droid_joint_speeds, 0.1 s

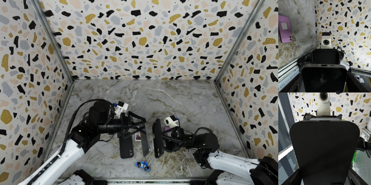R joints 37 66 14 76 -53 111, 134 -34 281, -3 97 25, -1 25 -97, 74. L joints -32 56 50 -20 44 -71, 184 50 302, 19 -94 -29, 2 -30 96, 71. Camera -138 62 889, 65 -1 -76, 0 -100 1

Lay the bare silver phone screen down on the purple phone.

[-0.02, -0.01, -0.01, -0.02, -0.02, 0.01, 0.41, 0.49, -0.01, 0.00, -0.01, -0.01, 0.00, 0.41]
